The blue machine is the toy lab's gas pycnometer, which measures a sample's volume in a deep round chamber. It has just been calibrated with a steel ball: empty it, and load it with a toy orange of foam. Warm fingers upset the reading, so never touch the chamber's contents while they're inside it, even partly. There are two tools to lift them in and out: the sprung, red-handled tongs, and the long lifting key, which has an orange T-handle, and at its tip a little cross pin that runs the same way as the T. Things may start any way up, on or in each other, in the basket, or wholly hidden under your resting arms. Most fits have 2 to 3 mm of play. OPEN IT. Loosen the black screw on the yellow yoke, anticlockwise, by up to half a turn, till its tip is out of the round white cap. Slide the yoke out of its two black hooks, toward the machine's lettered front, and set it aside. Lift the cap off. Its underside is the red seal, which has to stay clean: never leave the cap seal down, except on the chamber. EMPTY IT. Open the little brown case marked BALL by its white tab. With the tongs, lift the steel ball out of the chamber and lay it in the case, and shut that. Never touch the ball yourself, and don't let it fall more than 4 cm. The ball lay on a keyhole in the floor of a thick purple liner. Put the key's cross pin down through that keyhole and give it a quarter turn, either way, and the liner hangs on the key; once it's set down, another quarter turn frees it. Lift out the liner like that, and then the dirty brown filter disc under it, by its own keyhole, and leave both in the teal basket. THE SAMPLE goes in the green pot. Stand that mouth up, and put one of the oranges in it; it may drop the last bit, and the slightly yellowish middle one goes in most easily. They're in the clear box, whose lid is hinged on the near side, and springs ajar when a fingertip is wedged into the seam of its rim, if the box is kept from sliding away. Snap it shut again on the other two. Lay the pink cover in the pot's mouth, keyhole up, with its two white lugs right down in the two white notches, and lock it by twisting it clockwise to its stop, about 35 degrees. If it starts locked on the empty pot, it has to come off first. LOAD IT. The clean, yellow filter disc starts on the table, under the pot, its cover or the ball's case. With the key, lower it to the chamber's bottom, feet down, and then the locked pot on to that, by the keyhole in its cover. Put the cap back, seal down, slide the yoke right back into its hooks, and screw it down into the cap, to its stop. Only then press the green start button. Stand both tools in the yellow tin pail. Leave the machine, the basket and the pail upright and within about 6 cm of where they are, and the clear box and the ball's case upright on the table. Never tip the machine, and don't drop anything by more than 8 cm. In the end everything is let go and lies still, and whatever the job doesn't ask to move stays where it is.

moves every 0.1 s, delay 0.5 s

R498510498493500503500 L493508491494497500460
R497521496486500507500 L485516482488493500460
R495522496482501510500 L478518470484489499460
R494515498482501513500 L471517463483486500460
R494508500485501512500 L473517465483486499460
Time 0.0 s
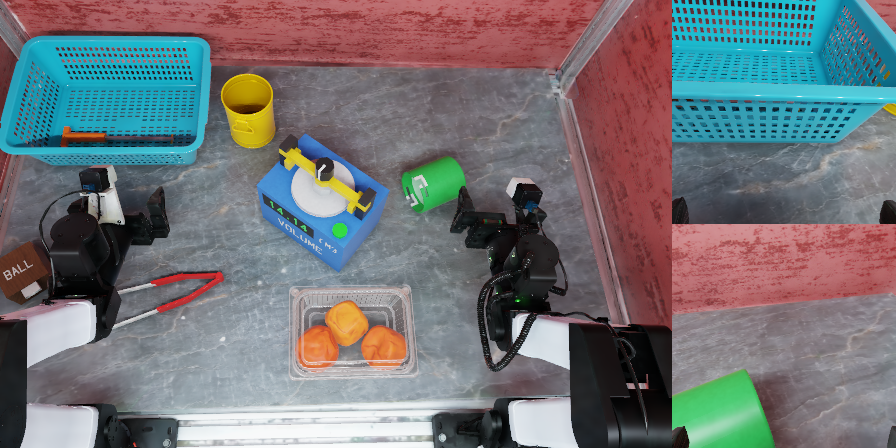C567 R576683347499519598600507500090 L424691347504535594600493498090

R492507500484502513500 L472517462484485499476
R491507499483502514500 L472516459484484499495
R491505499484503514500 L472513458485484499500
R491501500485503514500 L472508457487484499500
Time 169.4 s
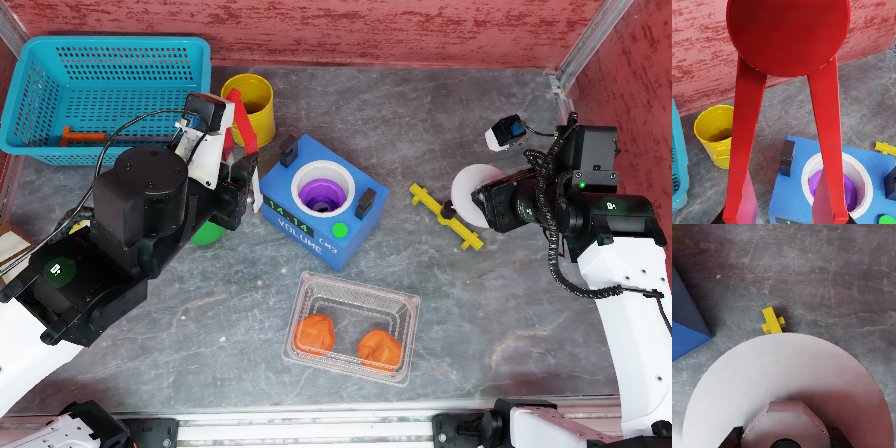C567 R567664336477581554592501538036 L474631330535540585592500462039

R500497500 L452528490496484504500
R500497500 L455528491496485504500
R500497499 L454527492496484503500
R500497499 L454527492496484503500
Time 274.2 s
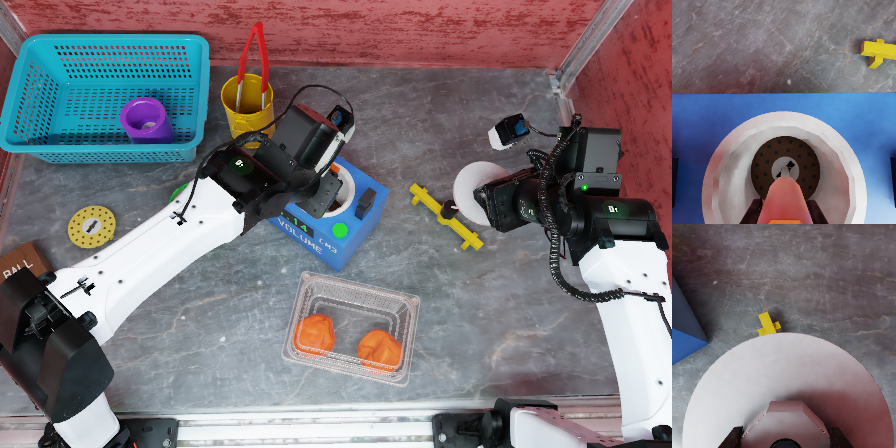C567 R567664337477580556593500538036 L504671343539580545575501434018

L501506492497529502490
L500507491497529502490
L500506491497528502490
L499507492497527502490
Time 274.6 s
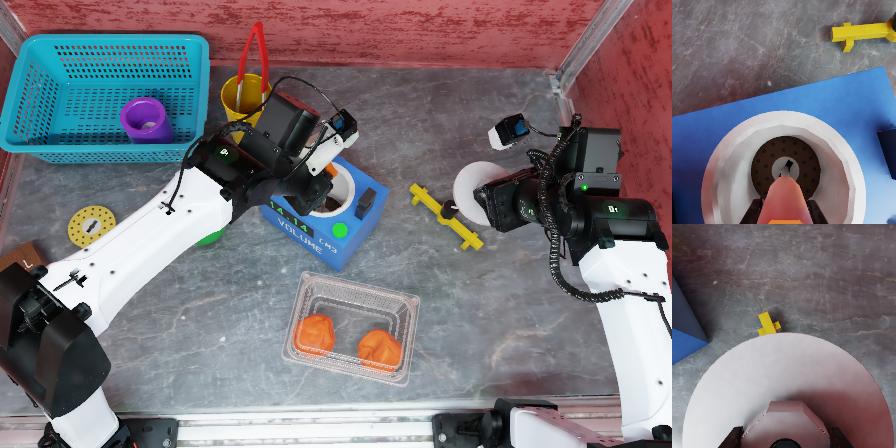C567 R567664337477580556593500538036 L504671343549580534555502417018

L498506494497523501490
L498506495497520501490
L499505496497515501490
L499505497497511501490
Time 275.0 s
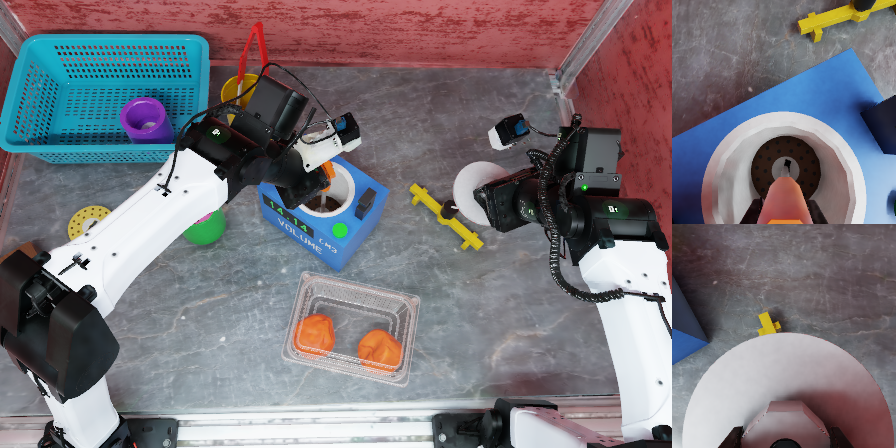C567 R567664337477580556593500538036 L504671343554581524537502407018

L498503497497508501490
L498500497497505500490
L497495497496504500490
L497489497497503500490
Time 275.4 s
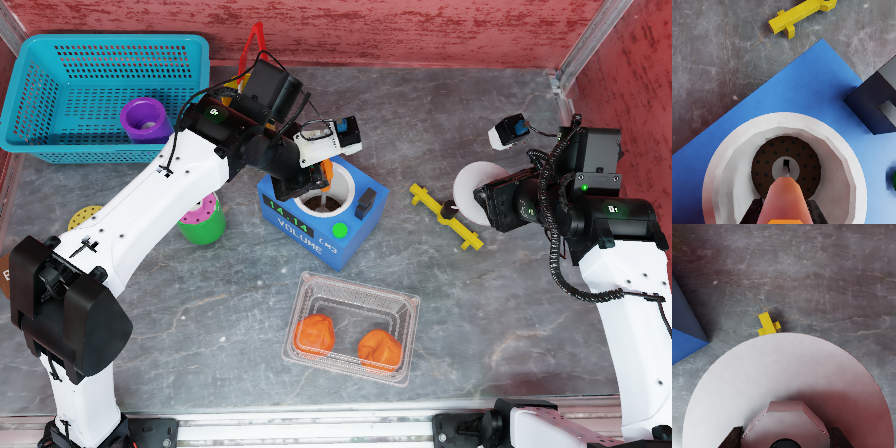C567 R567664337477580556593500538036 L504671344557581513520502402018

L498486498497502499490
L500483499499502498490
L500485498500502498490
L501489498500502498490
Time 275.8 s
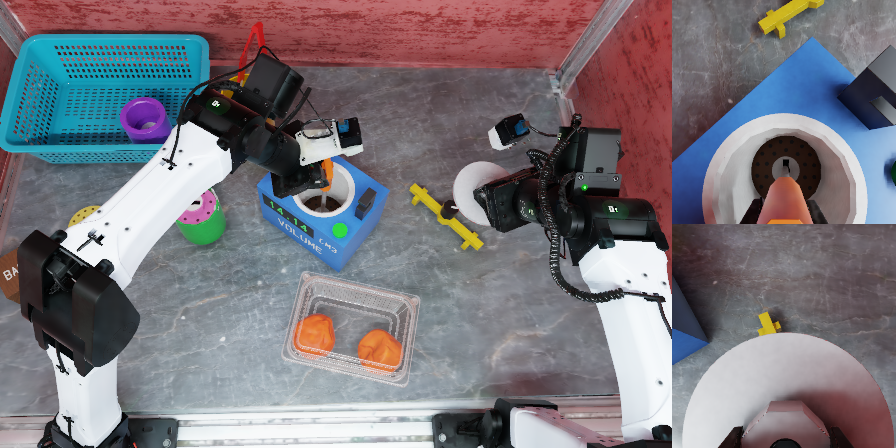C567 R567664337477580556593500538036 L504671343557582511516502401018

L501492499500502498490
L501492499500502498490
L501492499500502498490
L501492499500502498490
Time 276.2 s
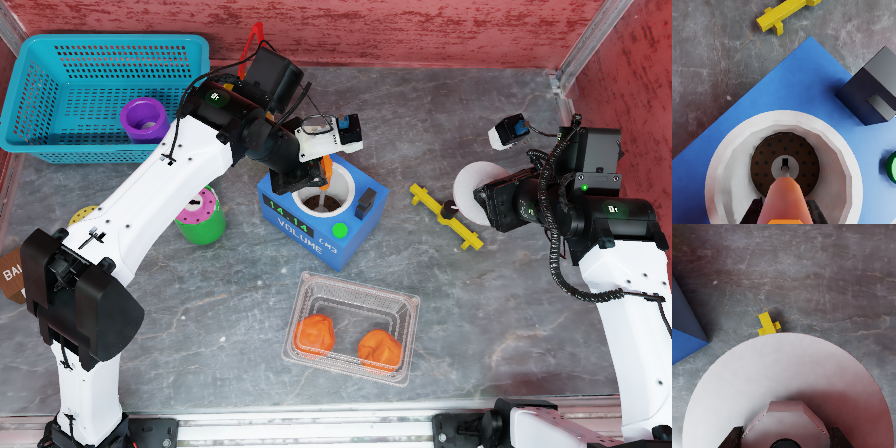C567 R567664337477580556593500538036 L504669344556582509516501401018

L501493499500502498490
L501495499
L501496499
L502498499
L502498499
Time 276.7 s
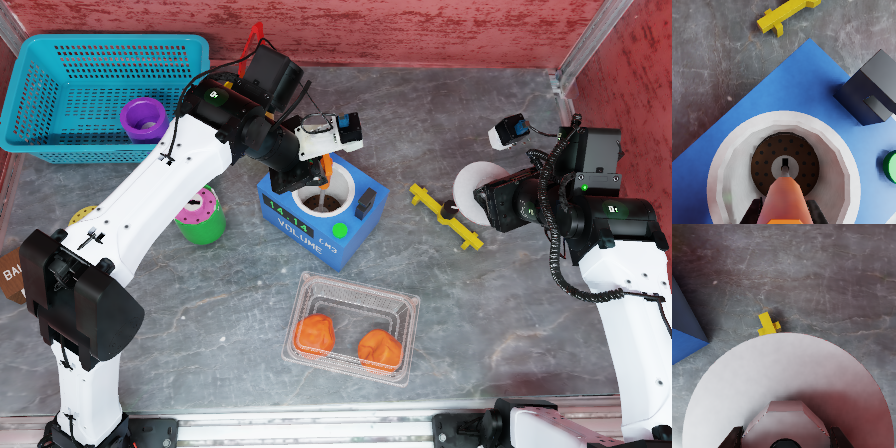C567 R567664337477580556593500538036 L504668343556582509515501401018

L502499500
L502499500
hold
hold
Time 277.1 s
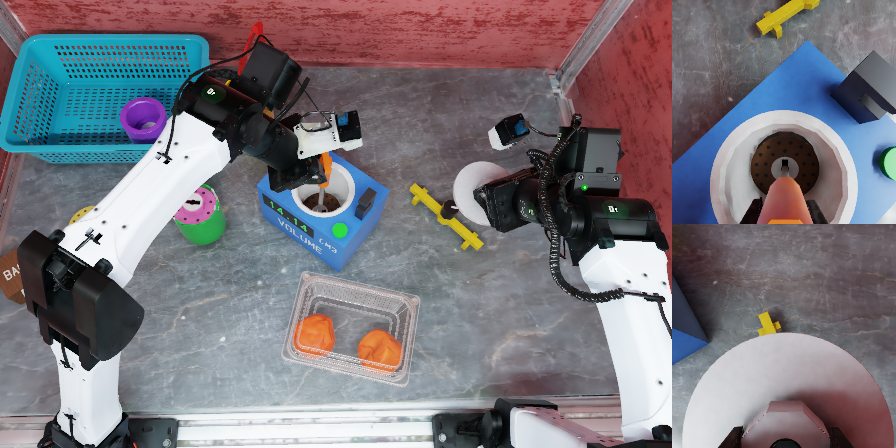C567 R567664337477580556593500538036 L503667343556582509514501401018

hold
hold
L500497500
L498496499499500500490
